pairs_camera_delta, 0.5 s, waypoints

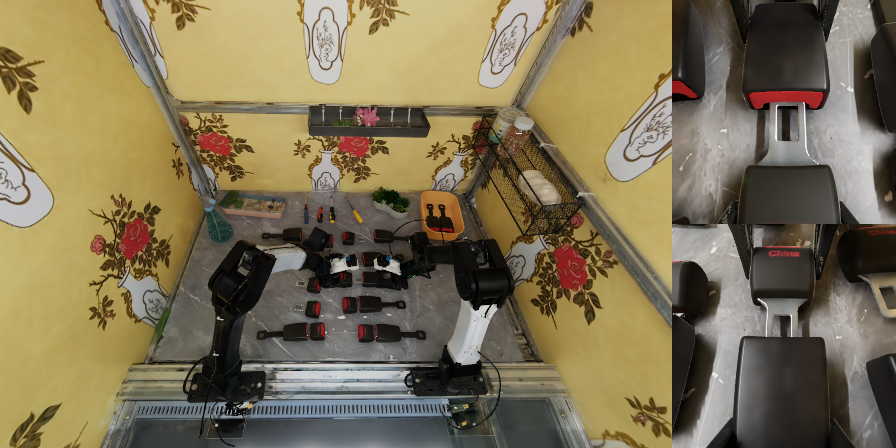R 152 193 974, -79 39 48, 1 -77 64, 48. L 25 190 972, 66 48 58, -1 78 -63, 51. Camera 899, 1 -63 -78

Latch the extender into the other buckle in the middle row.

R: position x=-16 y=-1 z=-6 rotation rx=+0.2 ry=-2.8 rz=+1.2 grip=-18 | L: position x=+20 y=-5 z=-7 rotation rx=+1.2 ry=+3.1 rz=-0.9 grip=-20
